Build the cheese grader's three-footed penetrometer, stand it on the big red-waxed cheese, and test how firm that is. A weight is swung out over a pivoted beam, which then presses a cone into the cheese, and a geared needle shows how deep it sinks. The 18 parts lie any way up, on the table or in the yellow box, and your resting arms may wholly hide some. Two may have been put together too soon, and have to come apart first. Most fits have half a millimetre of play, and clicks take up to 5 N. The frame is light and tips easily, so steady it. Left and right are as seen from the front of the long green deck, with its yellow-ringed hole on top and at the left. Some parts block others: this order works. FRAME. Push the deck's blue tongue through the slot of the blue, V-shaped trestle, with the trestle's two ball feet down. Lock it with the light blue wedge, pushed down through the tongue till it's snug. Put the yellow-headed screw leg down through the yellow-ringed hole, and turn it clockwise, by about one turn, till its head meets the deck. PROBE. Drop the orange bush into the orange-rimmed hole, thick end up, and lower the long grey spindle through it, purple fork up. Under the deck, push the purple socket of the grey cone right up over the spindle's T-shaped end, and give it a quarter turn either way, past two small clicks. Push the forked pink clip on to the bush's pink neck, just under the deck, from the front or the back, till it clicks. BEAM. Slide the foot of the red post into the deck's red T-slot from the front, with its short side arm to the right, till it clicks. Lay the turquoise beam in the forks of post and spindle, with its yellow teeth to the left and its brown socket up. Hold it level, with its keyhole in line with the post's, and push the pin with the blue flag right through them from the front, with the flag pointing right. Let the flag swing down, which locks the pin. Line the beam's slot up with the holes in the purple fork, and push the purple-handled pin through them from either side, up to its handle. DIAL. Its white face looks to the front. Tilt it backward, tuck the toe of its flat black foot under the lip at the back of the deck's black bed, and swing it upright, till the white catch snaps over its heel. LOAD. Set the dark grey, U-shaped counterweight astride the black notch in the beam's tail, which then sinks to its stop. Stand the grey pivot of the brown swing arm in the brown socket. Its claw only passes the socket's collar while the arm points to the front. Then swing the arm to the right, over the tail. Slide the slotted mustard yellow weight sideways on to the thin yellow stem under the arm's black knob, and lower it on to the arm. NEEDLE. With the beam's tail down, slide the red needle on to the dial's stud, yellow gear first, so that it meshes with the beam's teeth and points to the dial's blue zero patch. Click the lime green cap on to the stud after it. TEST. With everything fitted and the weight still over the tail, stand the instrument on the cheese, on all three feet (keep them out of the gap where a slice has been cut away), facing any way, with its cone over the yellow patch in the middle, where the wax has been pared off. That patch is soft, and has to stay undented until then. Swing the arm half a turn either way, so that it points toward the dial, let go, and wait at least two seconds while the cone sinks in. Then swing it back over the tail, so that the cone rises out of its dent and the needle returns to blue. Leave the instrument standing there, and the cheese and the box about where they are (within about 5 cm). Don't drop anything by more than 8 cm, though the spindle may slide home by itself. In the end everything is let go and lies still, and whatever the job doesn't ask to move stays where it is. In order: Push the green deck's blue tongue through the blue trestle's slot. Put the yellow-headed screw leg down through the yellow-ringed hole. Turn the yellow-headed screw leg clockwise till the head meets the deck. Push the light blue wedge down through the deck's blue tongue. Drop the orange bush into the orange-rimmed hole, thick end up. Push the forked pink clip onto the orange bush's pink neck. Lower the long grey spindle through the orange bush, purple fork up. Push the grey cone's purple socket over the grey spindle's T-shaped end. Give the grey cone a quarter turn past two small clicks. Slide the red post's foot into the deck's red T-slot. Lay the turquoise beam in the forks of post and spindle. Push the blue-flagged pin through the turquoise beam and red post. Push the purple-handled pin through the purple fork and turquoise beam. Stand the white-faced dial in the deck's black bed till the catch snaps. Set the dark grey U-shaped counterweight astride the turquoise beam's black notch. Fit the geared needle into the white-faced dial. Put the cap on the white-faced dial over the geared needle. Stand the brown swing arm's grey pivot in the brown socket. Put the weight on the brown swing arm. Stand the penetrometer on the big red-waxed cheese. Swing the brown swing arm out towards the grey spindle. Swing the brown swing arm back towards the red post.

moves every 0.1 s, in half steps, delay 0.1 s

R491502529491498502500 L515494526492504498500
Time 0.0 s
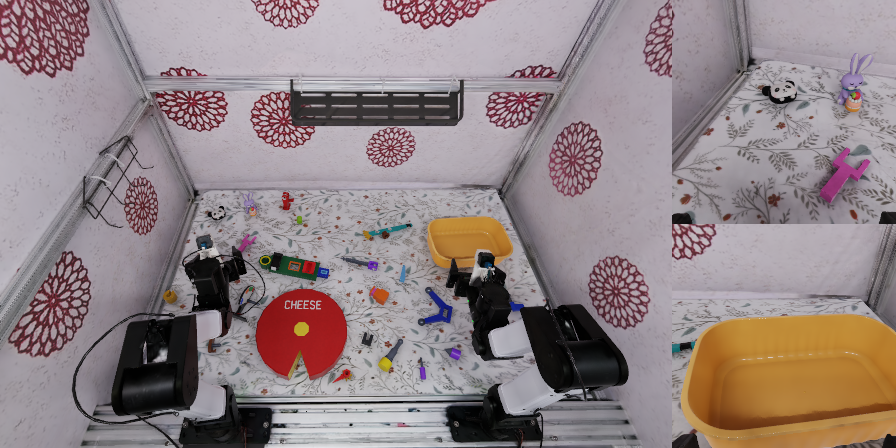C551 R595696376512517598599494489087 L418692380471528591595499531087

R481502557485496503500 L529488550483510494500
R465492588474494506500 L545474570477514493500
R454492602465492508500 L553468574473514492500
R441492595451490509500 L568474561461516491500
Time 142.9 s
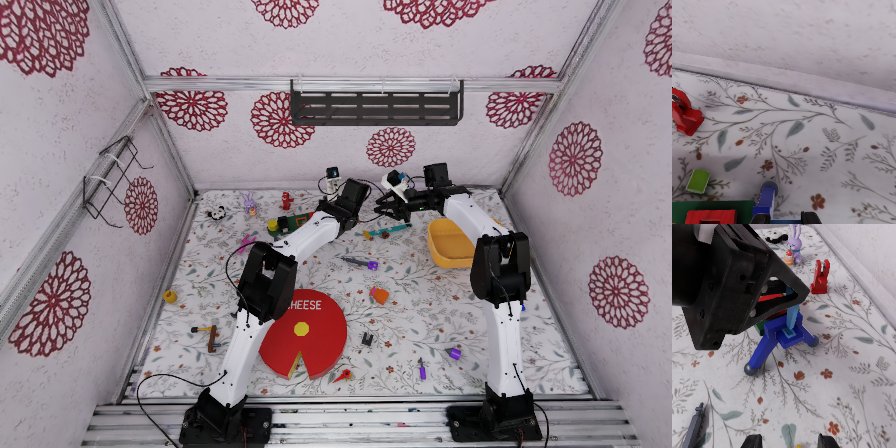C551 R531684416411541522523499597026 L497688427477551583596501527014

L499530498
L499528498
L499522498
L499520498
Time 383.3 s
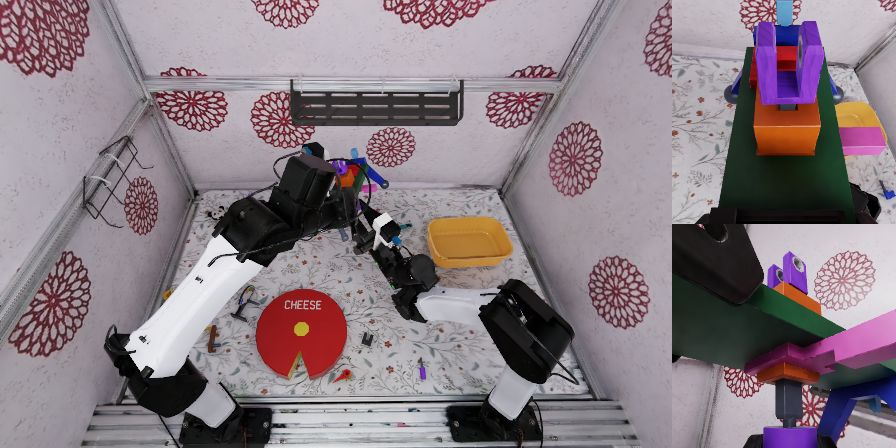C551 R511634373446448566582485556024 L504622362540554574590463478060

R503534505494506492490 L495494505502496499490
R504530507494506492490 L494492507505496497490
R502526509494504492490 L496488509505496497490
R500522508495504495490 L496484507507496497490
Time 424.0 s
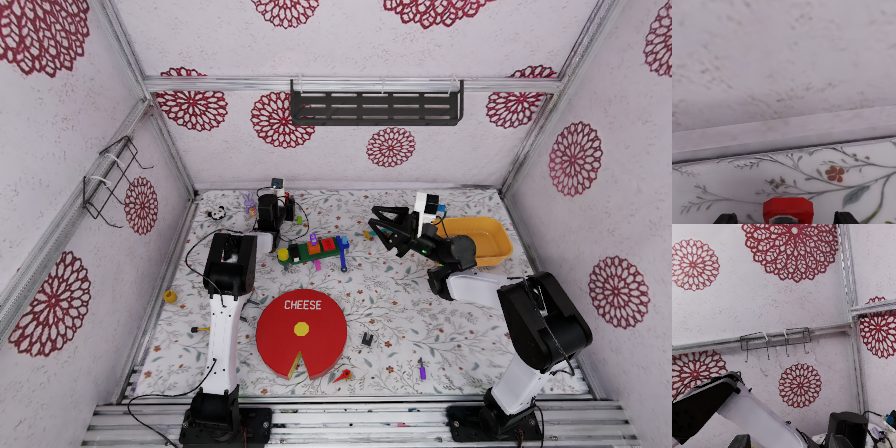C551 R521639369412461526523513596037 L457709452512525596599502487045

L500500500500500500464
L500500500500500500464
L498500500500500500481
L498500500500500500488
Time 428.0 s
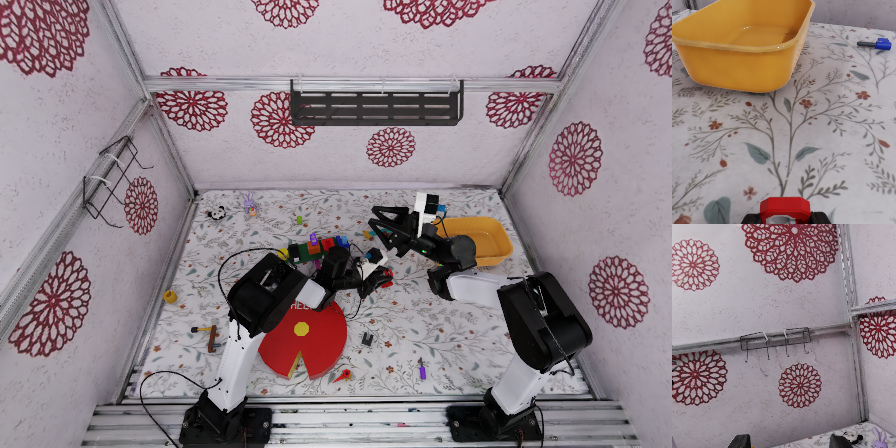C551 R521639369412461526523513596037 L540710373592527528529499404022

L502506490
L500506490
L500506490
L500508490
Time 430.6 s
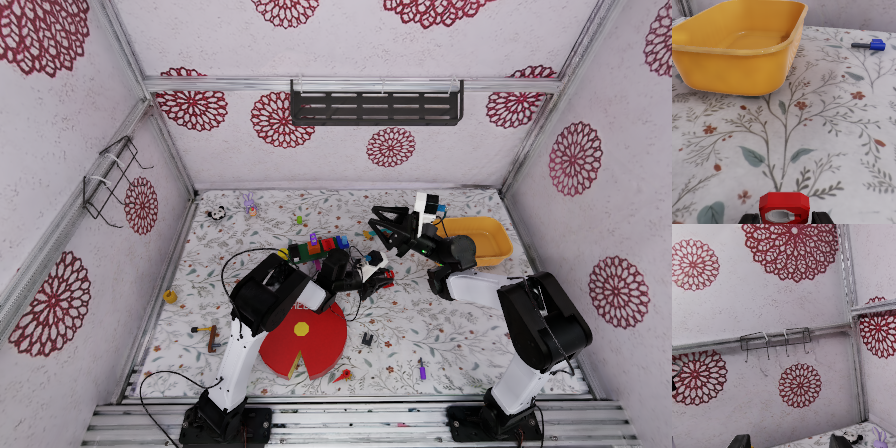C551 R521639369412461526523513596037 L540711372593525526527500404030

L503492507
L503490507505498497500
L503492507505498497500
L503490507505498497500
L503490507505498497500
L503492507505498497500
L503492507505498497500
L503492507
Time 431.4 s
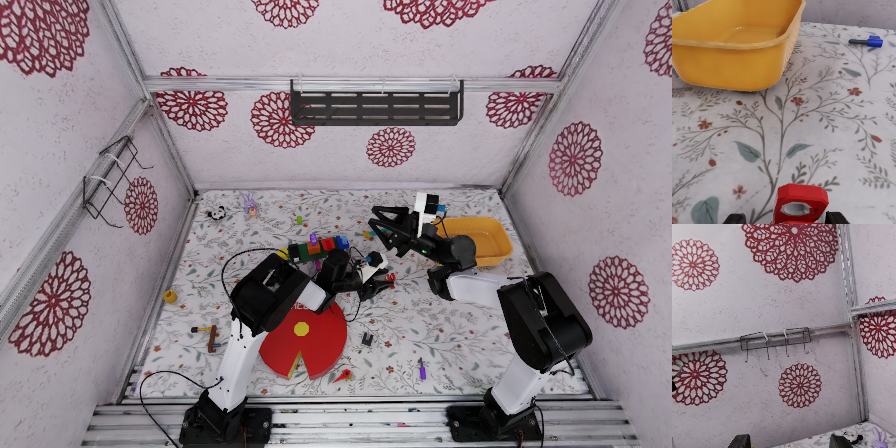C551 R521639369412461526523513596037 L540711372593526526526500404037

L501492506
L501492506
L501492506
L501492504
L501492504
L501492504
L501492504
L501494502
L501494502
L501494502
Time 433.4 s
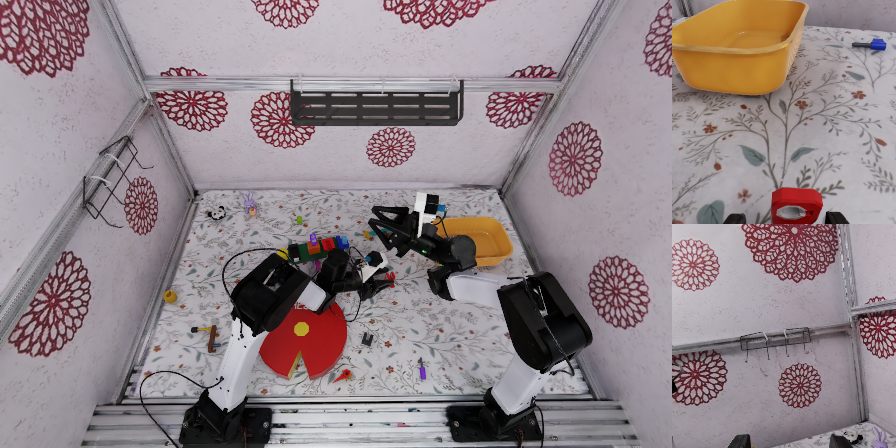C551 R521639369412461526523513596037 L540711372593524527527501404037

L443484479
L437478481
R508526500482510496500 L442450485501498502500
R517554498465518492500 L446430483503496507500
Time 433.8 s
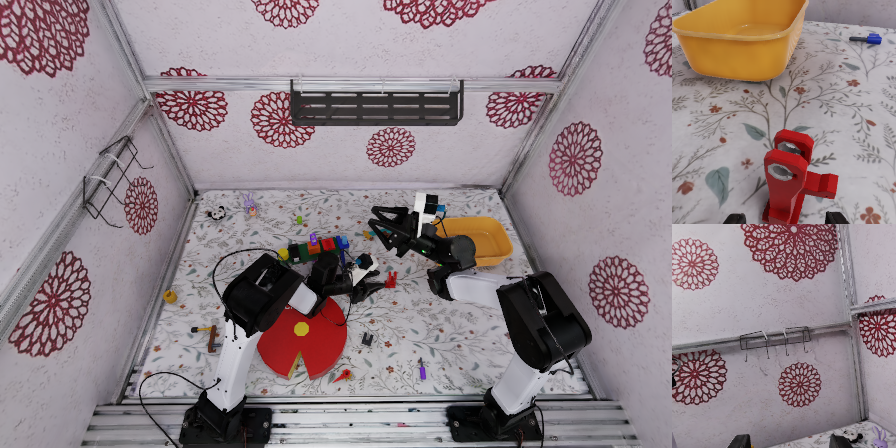C551 R521640369412462527523514596037 L533711370593525528529499404037

R528590496442530483500 L431404480501490513500
R532602493434538476500 L411394475499484520500
R536612496430546465500 L391414475496478528500
R533632497424548454500 L385442473490476533500
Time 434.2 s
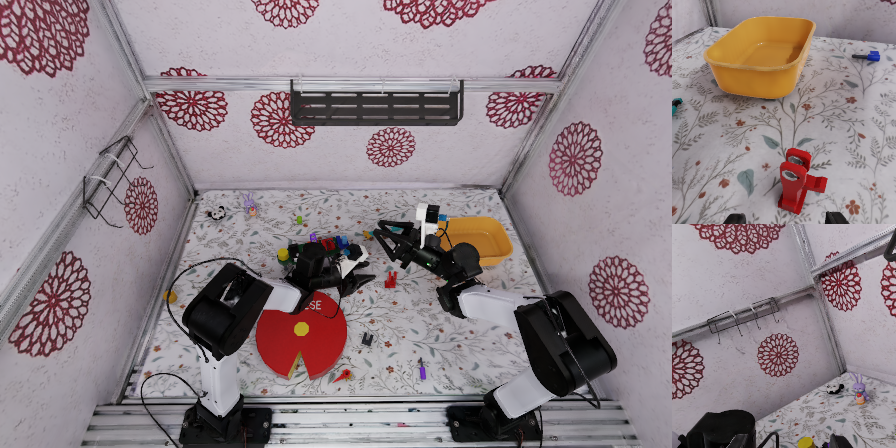C551 R526651369415478547538536585037 L523693368590527534534504406037

R535654498424546439500 L396494472484478533500
R542672497422546431500 L406534470480482534500
R545678492424542419500 L436552473479488528500
R548664489430536414500 L460548478483494519500
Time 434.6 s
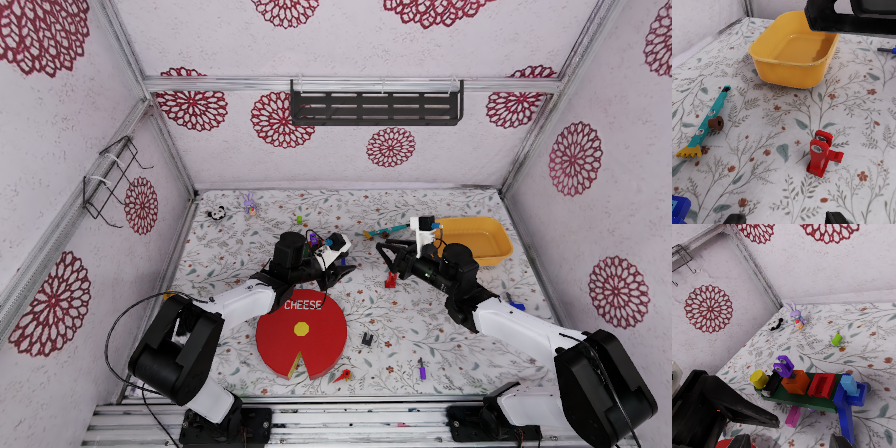C551 R530669369427519566565549558037 L510684367582537543544507410037

R552644481439528410500 L478530480491498512500
R554640478443524409500 L483516484496500507500
R552634471450516415500 L484510488
R550616469457510420500 L486506489
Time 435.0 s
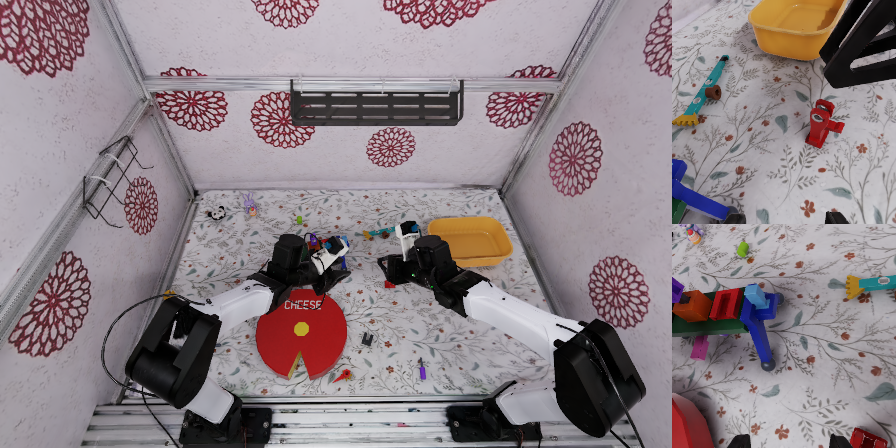C551 R535689370455563563589531533037 L507688366580543542545505411037

R546586472466506433500 L488502491
R538562478474502443500 L493498494
R525534481486500462500 L497498497
R516514483493498478500
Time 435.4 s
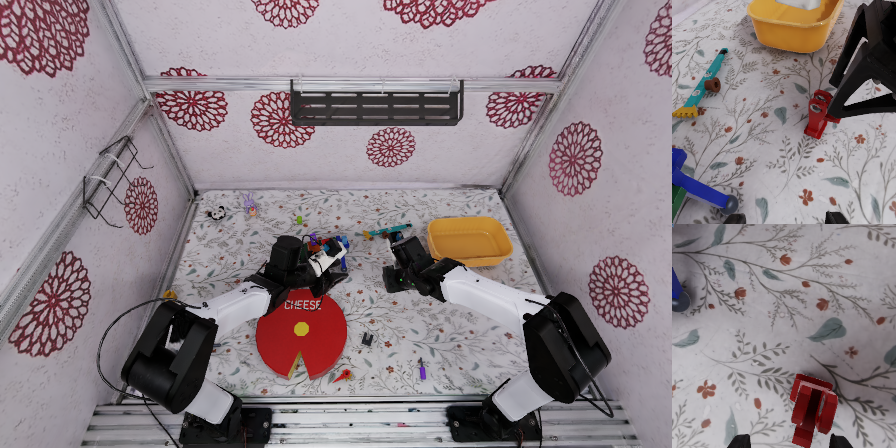C551 R540703367481584551597506525037 L506689364579545542545506411037

R509502488496496489500
R500494492499496494500
R497492495
R495492497
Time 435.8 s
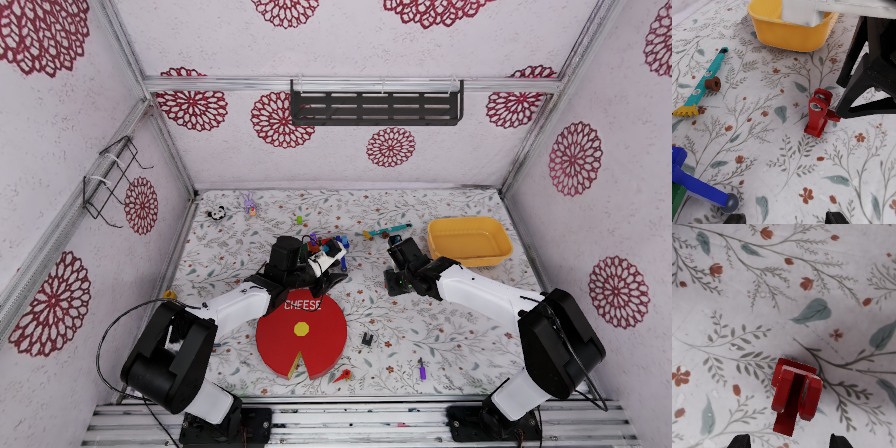C551 R543705366487587548597500525037 L505689364579545542545506411037

R495494497
R494494499
R496496499
R498494500
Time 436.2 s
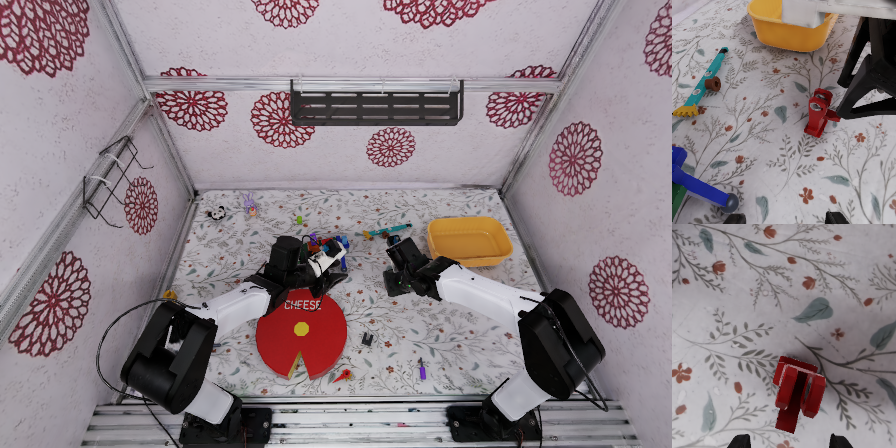C551 R542705366488587548596499526037 L505689364579545542545506411037

hold
hold
R500498500500514502507 L488470506499502504540
R502498500500528502507 L475440511498504508540
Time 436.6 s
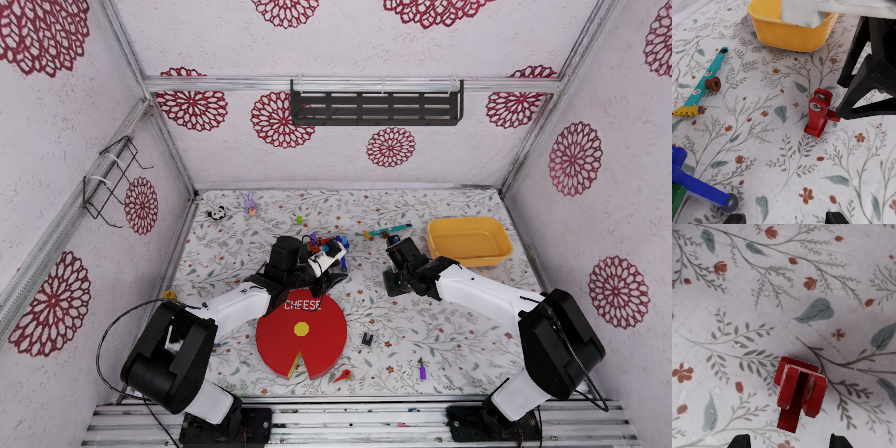C551 R542705366488587548596499526038 L505689364579545542545506411046

R501498502500538502500 L437424531496512516527
R503502503500544502500 L407420546495520521506
R508510500500544502500 L382468547489526522500
R513514499500542502500 L377526535477532519500
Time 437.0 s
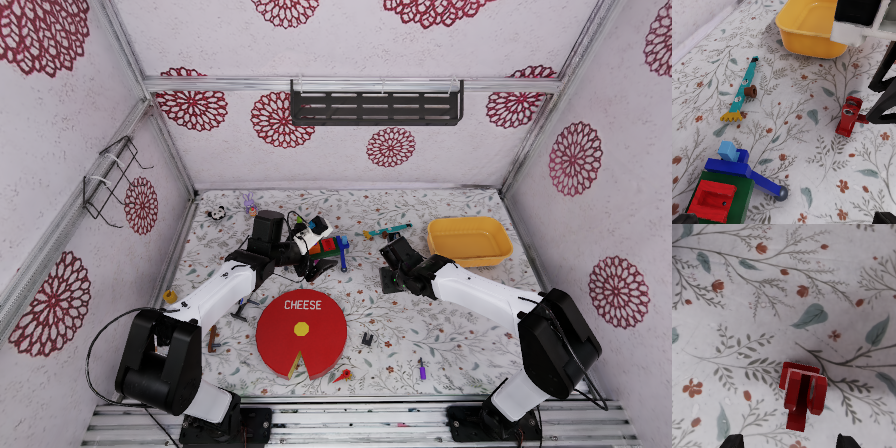C551 R540702366493586551599500513044 L493674374576548544544512411081

R513514499498532501500 L384586520471534510500
R512512501498522500500 L394602516472534498500
R510512502498514500500 L418600508482530490500
R508512500498510500500 L440590509493526484500
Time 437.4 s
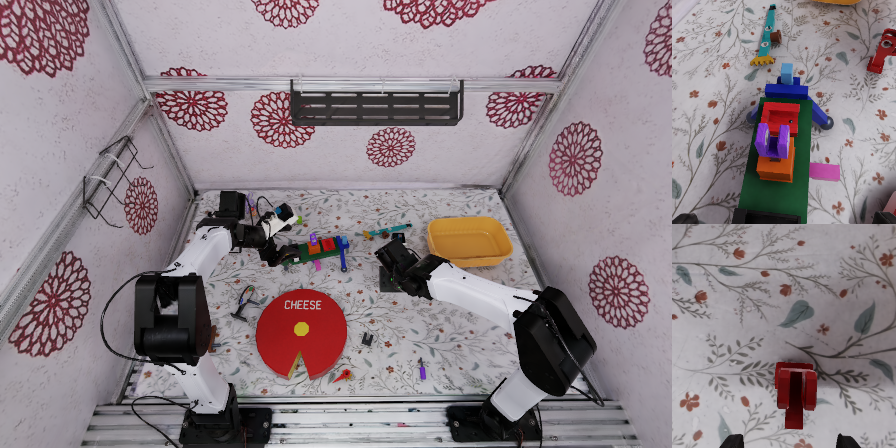C551 R541702366498585552600501501044 L471685384576557532536505407081

R506512499498508500500 L471578501500522484500
R506514499499506498500 L489568502501516486500
R504512499 L504538501503512488500
R504510499 L508516500502508490500
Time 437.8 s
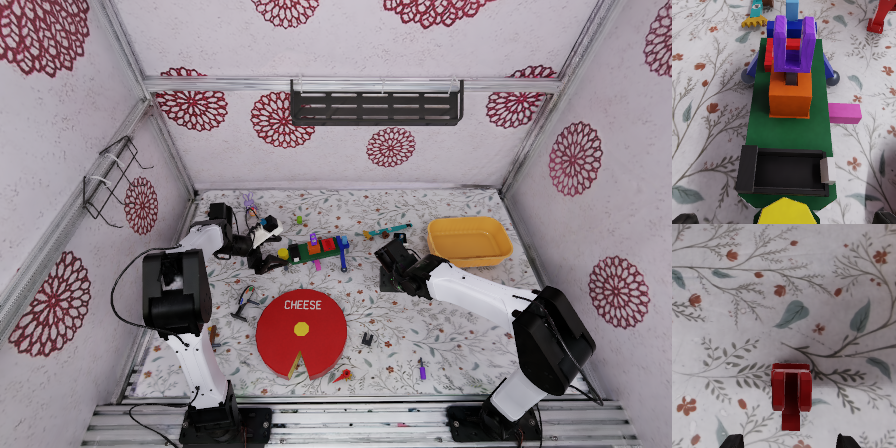C551 R542703366500585552600501498044 L463698385580554525530501405081

R502506499 L509506496500506492500
L508506494497504493500
L506508493496504493500
L506510491494504492500
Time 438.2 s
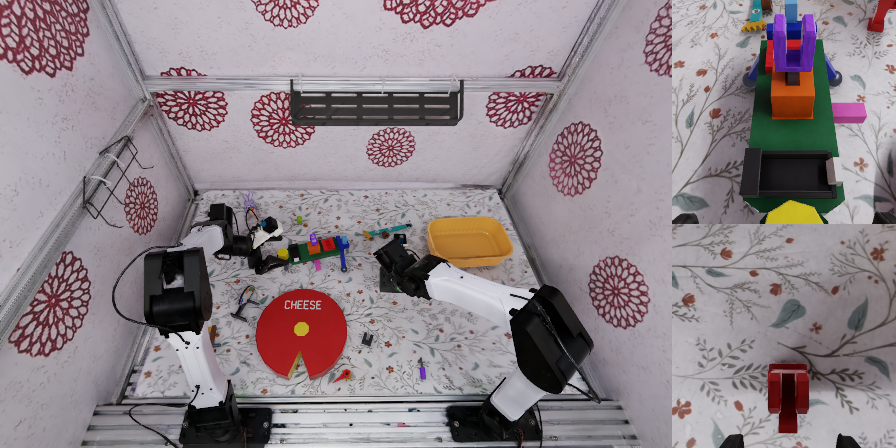C551 R542704366501586552600501497044 L464699386581552526528504404081

L506510491493502494500
L504510493493502496500
L503504495
L501502496
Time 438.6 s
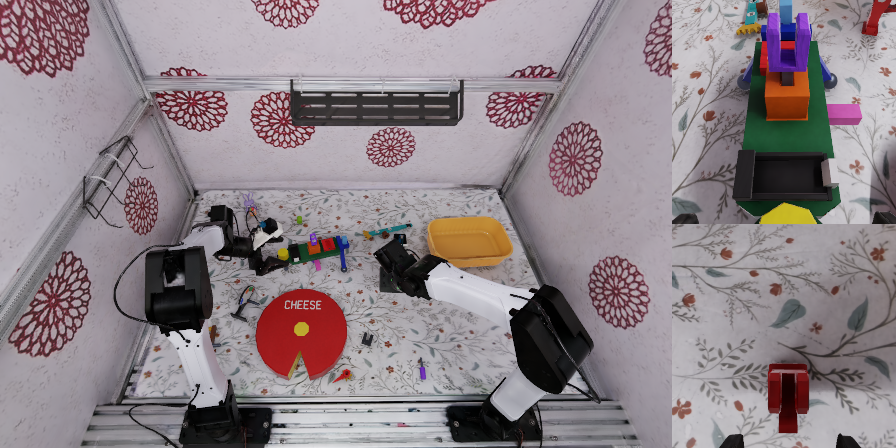C551 R542704366501586552600501497044 L464700385583551524527502404081

hold
hold
L499498504
L499498504
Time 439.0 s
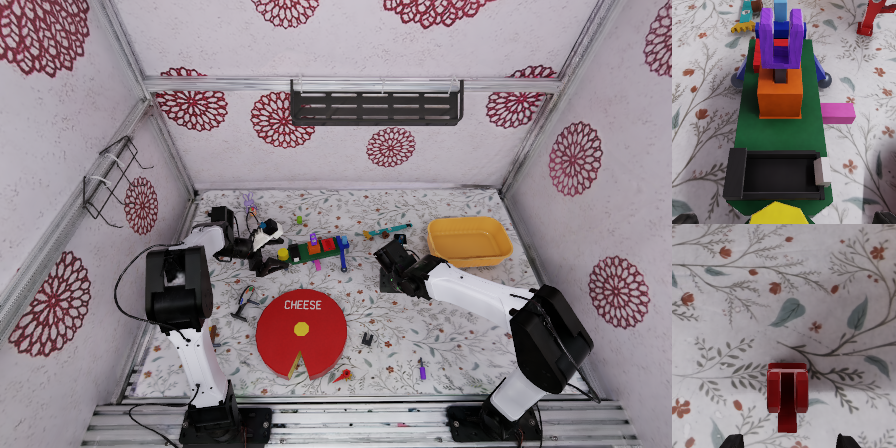C551 R542704366501586552600500497044 L464700385583551523526500404081

L499496504
L499496504
L499496504
L499496504
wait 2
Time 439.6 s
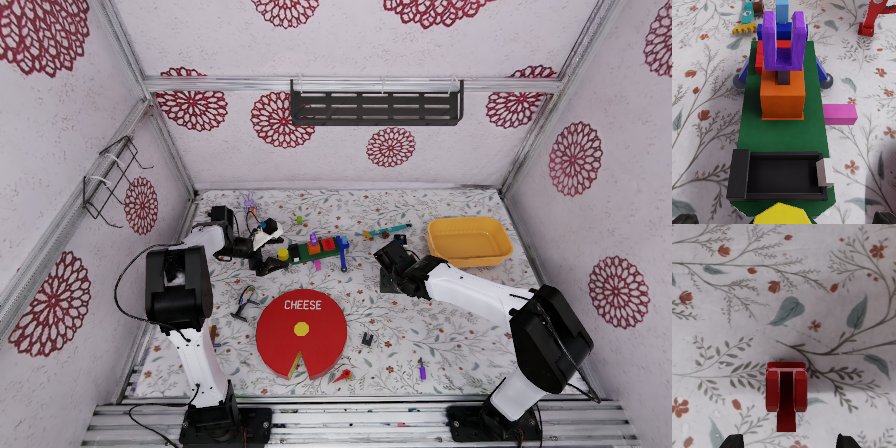C551 R542704366501586551600500497044 L464700385583551523526500404081

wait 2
R498512510 L514510503
R498526516498500501500 L525516508
R498526516 L525518508
R500526516 L530524505
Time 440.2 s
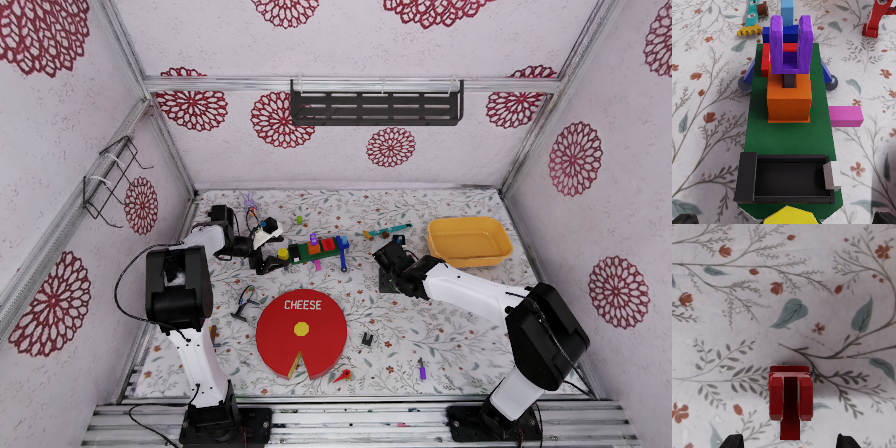C551 R542706367501586551600500497044 L465699386583550524527502404081

R500520518 L531528501
R500516516 L525528500
R503516515 L522528501
R503514515 L520526503
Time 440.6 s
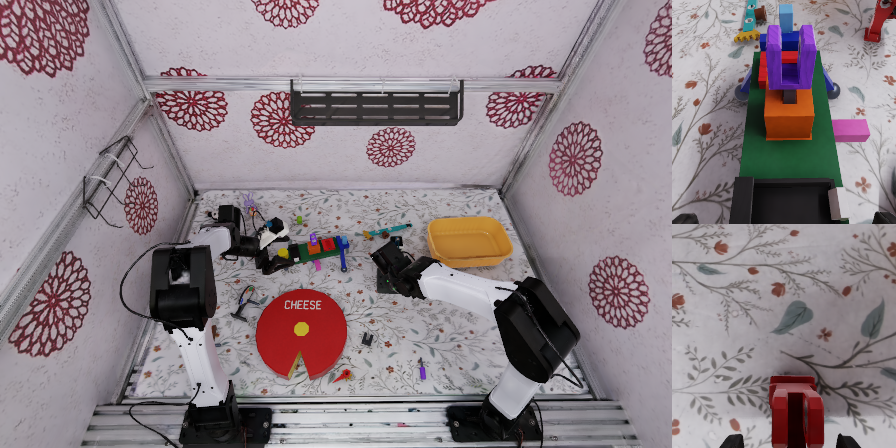C551 R541710368502586551600500498044 L468701387584549524526502403081

R503516515 L520528501
R503514513 L518526500
R504514511 L516526500495498503500
R503512513 L516526500497498503500
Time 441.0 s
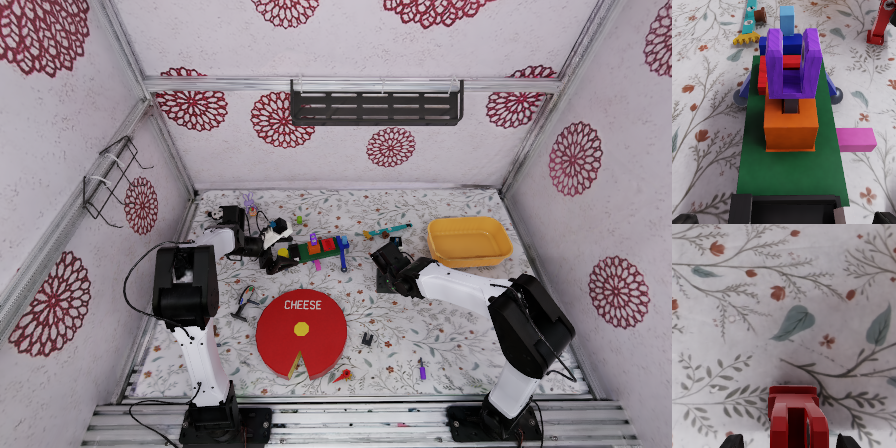C551 R541712370502586551600500498044 L471702388584549524526502403081

R504510511 L515526499497498503500
R502508509 L511524496497498505500
R503504507 L509522496497498505500
R503502505 L505520495495496505500
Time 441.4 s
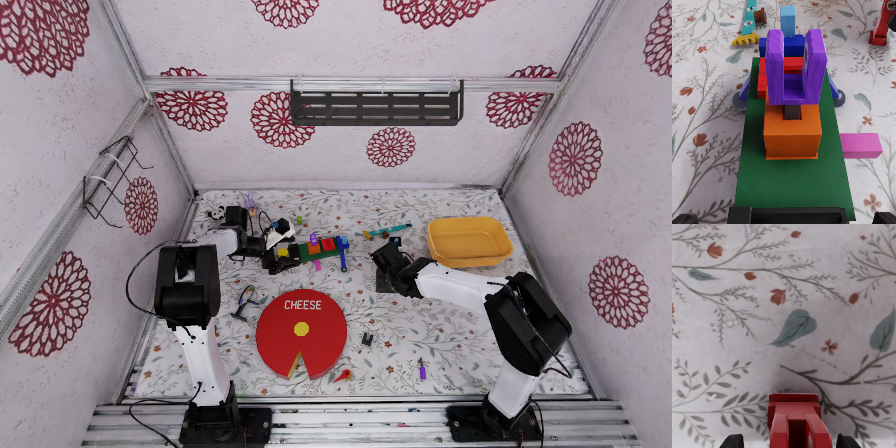C551 R541713371501586551600500498044 L472703389584549524526502403081

R503502505 L505520495495498503500
R503502505 L505518495495498503500
R503502503 L505514497
L502510499
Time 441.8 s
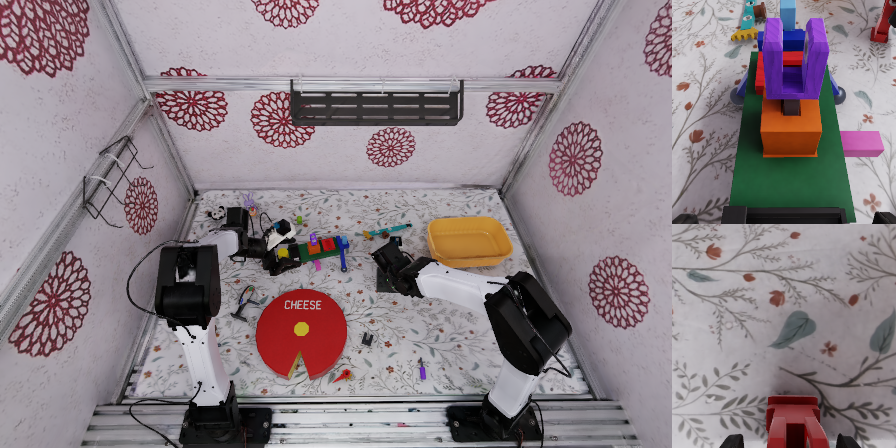C551 R541713371501586551600500497044 L473704388583550524527501404081

L500506498
hold
hold
hold
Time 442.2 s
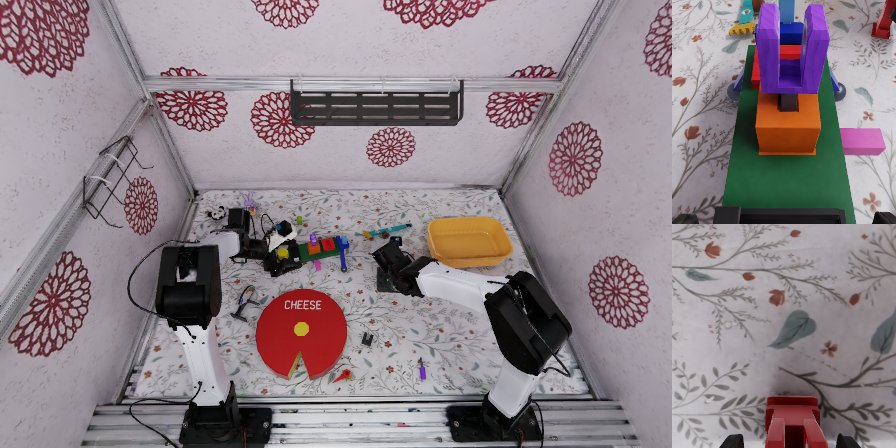C551 R541713371500586550600501498044 L473705388583551524527501404081

hold
R500498502500500498466 L500498500500500500466
R500498502502502499466 L500498500502500500466
R500498502502502499482 L500498500502500500482
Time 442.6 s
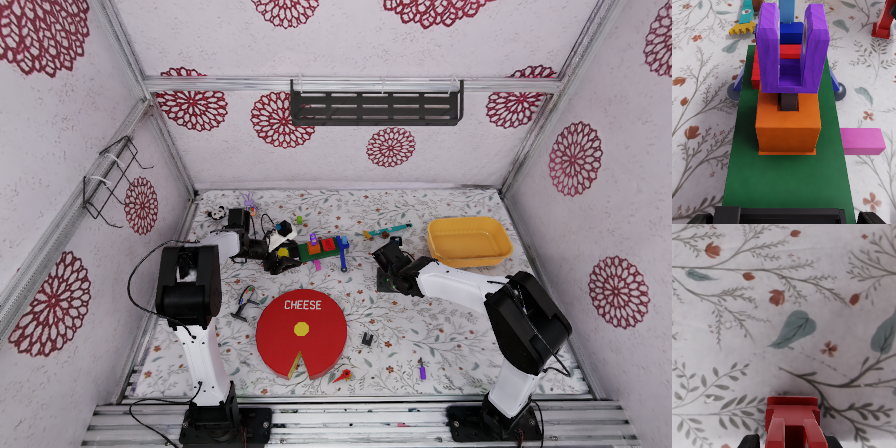C551 R541714371500586550600501498025 L473706388583551524527500404063

R500498502502502499489 L500498500502500500489
R500498502502500499489 L500498500502500500489
R500498502500500498489 L500498500500500500489
R500488502 L500476500
R500476500 L498454500
R500464500 L498432500
R500454500 L500408500
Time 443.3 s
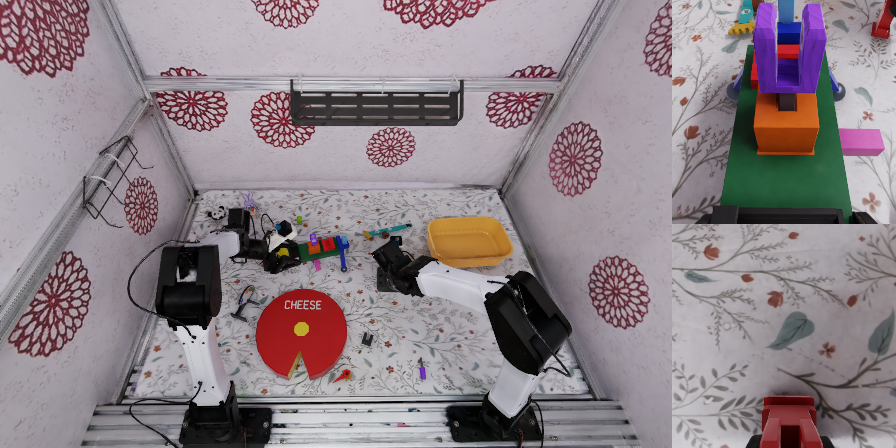C551 R542713371501586550600500498021 L473705388583551523527499404060

R502460500 L502388500
R502466499 L504372501509502498490
R503472497 L531392497514510493490
R500472498 L557420493514516491490
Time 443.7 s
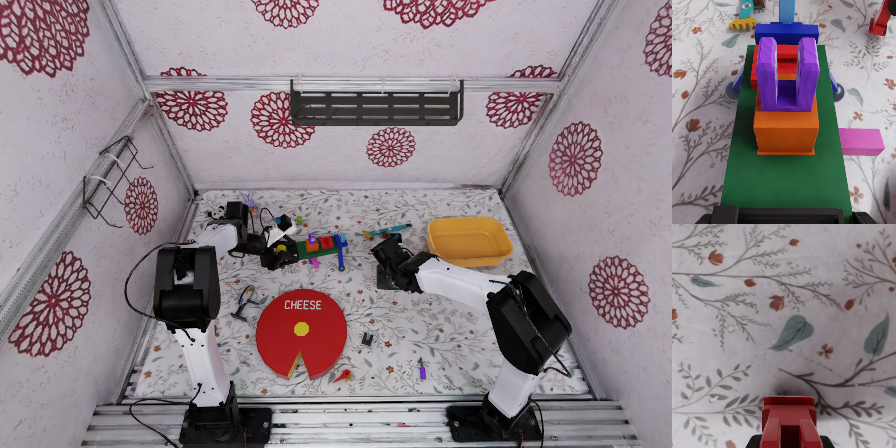C551 R541711372502587549600499498021 L472700387580556522529496404060

R500472500 L597456481513526487490
R498470501505500503490 L620478479511532486490
R498472501505500503490 L622492479512532484490
R498480501 L617506484510532484490
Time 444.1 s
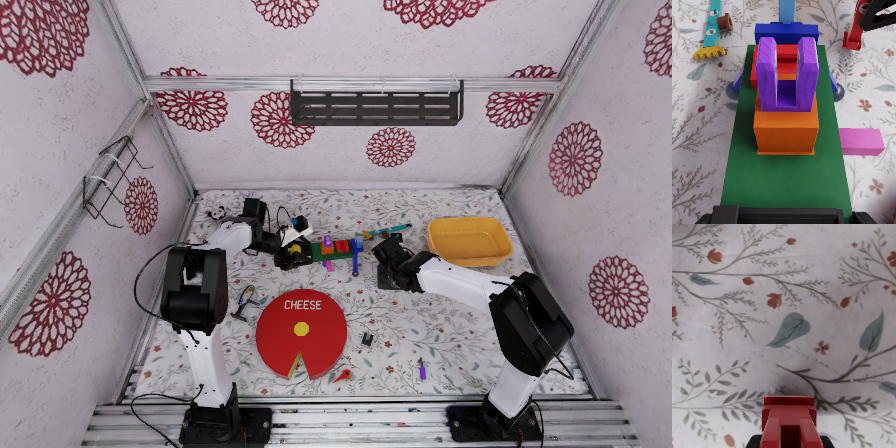C551 R542709371502587550600499498021 L485699384582556513517497402060

R500492502 L595504489508526483490
L579494496508522483490
R500506498 L551490502508514485490
R500504500 L532496505505508487490
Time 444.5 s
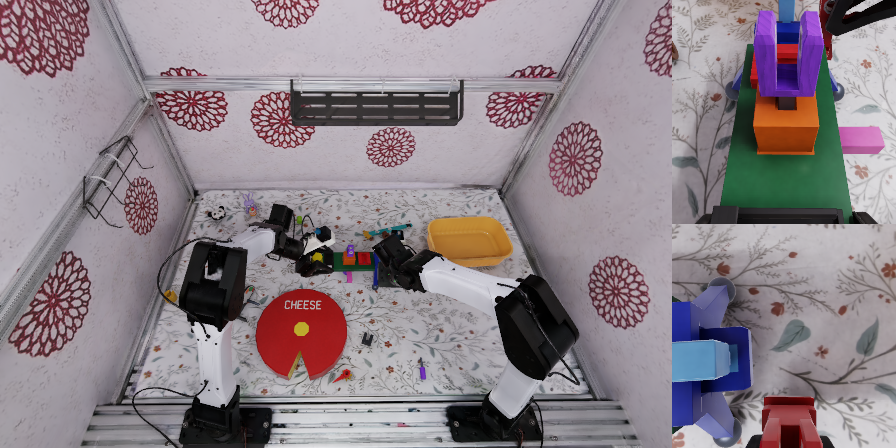C551 R542707372501586551600500497021 L499704380584554503505499400060

R500504500 L517504506503504488490
R500504500 L511512507502504490490
R500504500 L507510504502504492490
R500504500 L506506501
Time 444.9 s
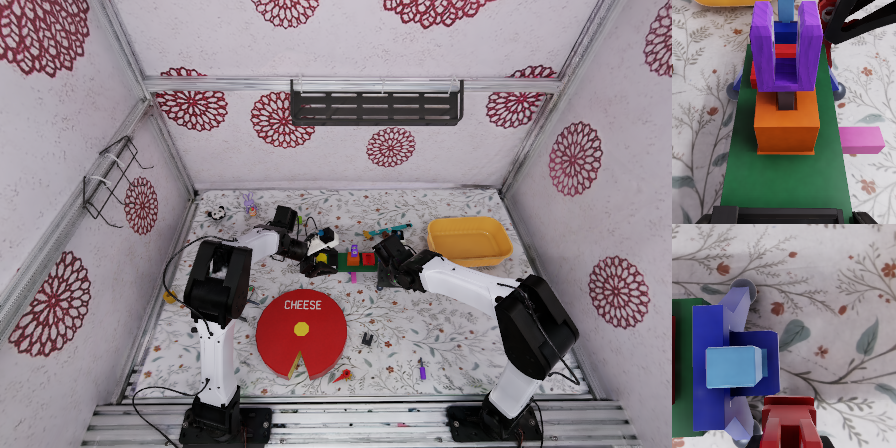C551 R542707372501586551600500497021 L501706381586551503503500400060

R500504500 L506506501
R500504500 L506506501
R509490478495488497490 L504506501
R521478455491476494490 L506506501
R519464443484454490490 L504506501
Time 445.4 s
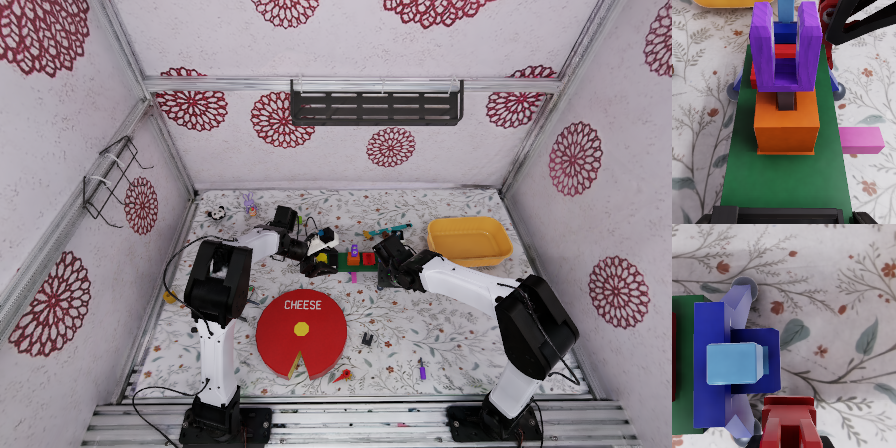C551 R542707371501586551600499500021 L501706381586550502503501400060

R515458436478434489490 L504506501
R503464443474416490490 L502506500
R492472447470404489490 L502506500
R479470458475396494490 L502506500
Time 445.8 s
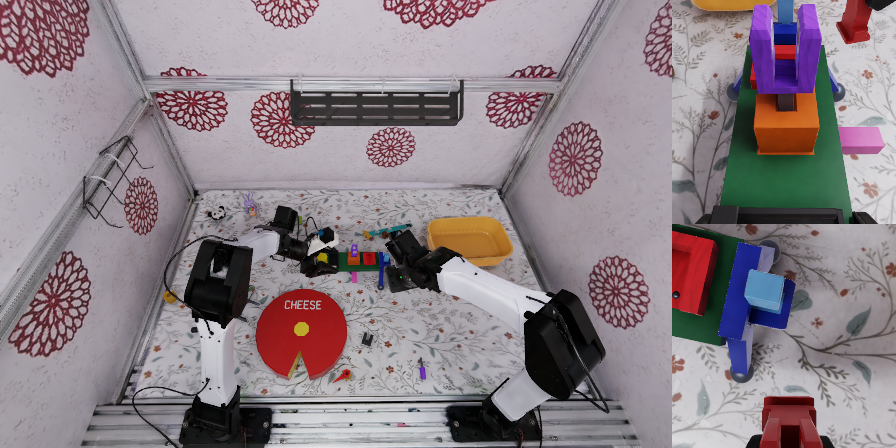C551 R545700364493590543596495528021 L502706381587550502502501400060

R470468462478390499490 L502506500
R463472467483386504490 L502506500
R460478470484386509490 L502506499
R454490477487386513490 L502506500
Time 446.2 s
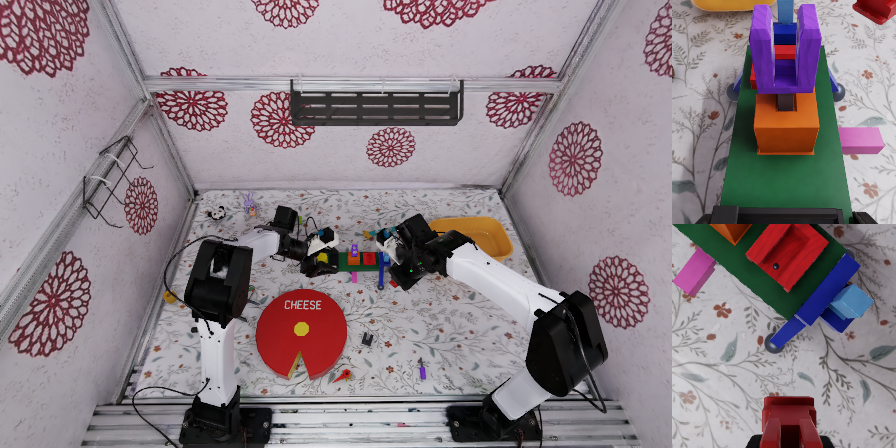C551 R542692363477593530572495570021 L502706381587550502502501400060

R451496482490388518490 L502506500
R445500491495398521490 L502506500
R440500501498406526490 L502506499
R438506512500424525490 L500506500
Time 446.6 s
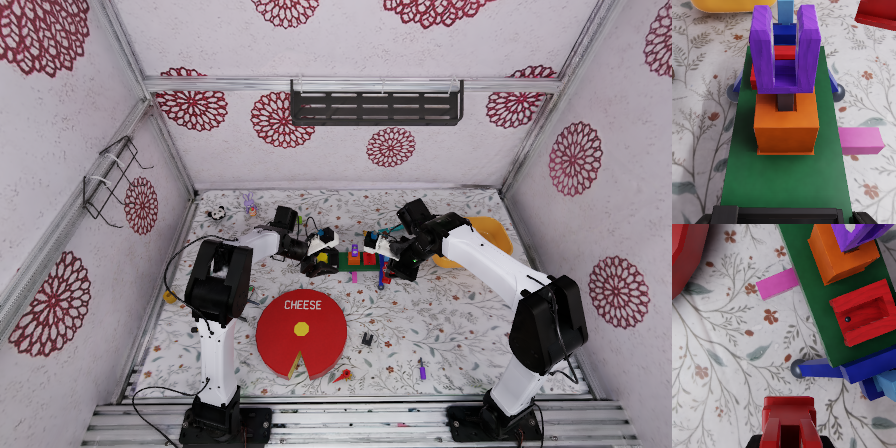C551 R536691365463592513530498595021 L502706381587549502502501400060

R440512521498440524490 L500506498
R458516523496460518490 L500506498
R474516523493476513490 L500506498
R490512508491486510490 L500506498
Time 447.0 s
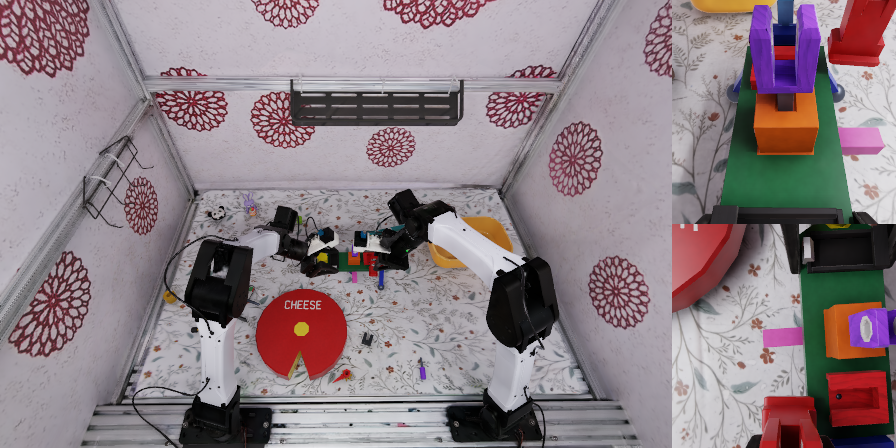C551 R528692371454589505503496600021 L502706381587549502502501400060

R495508495489492510490 L500506498
R493506486490494508490 L500506500
R491506484490496508490 L500506498
R491506484488496507490 L500506500
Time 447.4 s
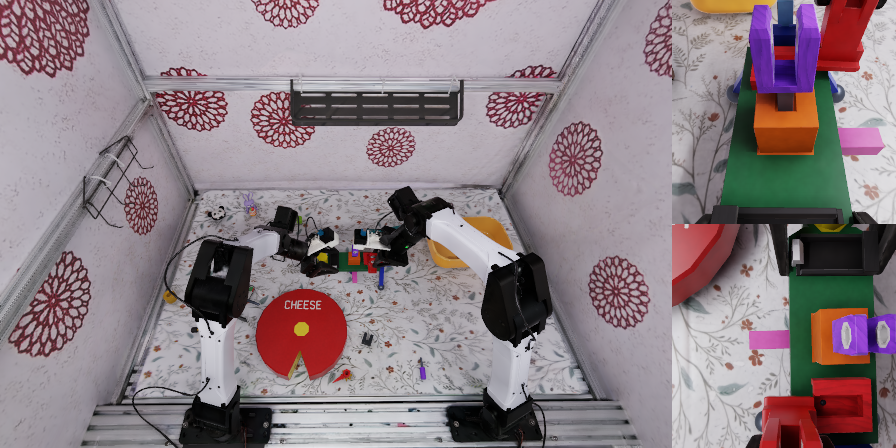C551 R528693373453588505501495600021 L502706381587549502502501400060

R491506484488496507490 L500506500
R493506486490498506490 L500506498
R496506491493498504490 L500506498
R499504496 L500506500
